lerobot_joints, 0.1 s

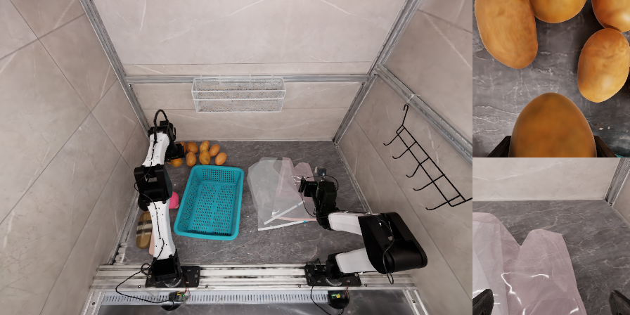R joints 7 82 18 45 14 2, 374 -300 122, 94 -13 -32, -13 -99 5, 92. L joints 8 139 133 -72 1 -6, 519 375 108, 23 2 -97, 24 -97 4, 61. Camera -128 60 879, 65 0 -76, -1 -100 -1
{"right_j1.pos": 7.2, "right_j2.pos": 82.2, "right_j3.pos": 18.3, "right_j4.pos": 44.9, "right_j5.pos": 14.3, "right_j6.pos": 2.5, "right_grip.pos": 100, "left_j1.pos": 8.0, "left_j2.pos": 138.6, "left_j3.pos": 133.2, "left_j4.pos": -71.9, "left_j5.pos": 0.9, "left_j6.pos": -6.4, "left_grip.pos": 66}

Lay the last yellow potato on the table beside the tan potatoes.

{"right_j1.pos": 7.2, "right_j2.pos": 82.2, "right_j3.pos": 18.3, "right_j4.pos": 44.9, "right_j5.pos": 14.3, "right_j6.pos": 2.5, "right_grip.pos": 100, "left_j1.pos": 8.4, "left_j2.pos": 137.5, "left_j3.pos": 127.5, "left_j4.pos": -60.7, "left_j5.pos": 1.8, "left_j6.pos": -6.0, "left_grip.pos": 61}
